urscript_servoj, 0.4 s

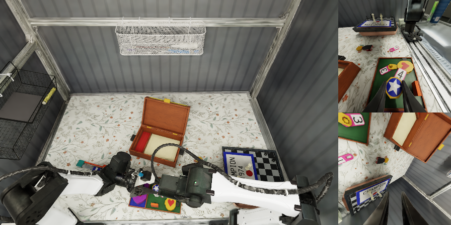R joints 74 72 61 -77 48 -26, 169 -149 197, 72 -17 -68, 70 26 67, 27. L joints -40 89 23 25 50 35, 149 8 65, -13 -90 -43, -99 15 -1, 33. Camera -122 -49 882, 63 -1 -77, -2 -100 0
servoj([1.2980, 1.2518, 1.0582, -1.3495, 0.8344, -0.4620]) # right
rq_move(183) # right
servoj([-0.7000, 1.5453, 0.3990, 0.4280, 0.8743, 0.6031]) # left
rq_move(167) # left

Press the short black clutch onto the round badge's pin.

rq_move(185) # right
servoj([-0.7522, 1.5107, 0.4901, 0.1662, 0.7603, 0.6889]) # left
rq_move(255) # left
